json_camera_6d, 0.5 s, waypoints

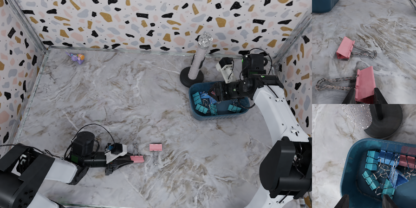R 226 -46 849, -43 3 90, 89 -15 43, 39. L -98 206 833, 92 8 38, 15 83 -54, 24. Camera 873, 2 -46 -89
{"right": {"position": [0.226, -0.046, 0.849], "rotation": [-0.145, -0.989, -0.037, 0.889, -0.146, 0.434], "gripper": 0.039}, "left": {"position": [-0.098, 0.206, 0.833], "rotation": [0.363, -0.550, -0.752, 0.151, 0.831, -0.535], "gripper": 0.024}}

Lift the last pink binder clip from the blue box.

{"right": {"position": [0.274, -0.033, 0.913], "rotation": [0.014, -0.971, 0.237, 0.959, 0.080, 0.270], "gripper": 0.040}, "left": {"position": [-0.102, 0.218, 0.835], "rotation": [0.378, -0.560, -0.738, 0.129, 0.821, -0.557], "gripper": 0.039}}
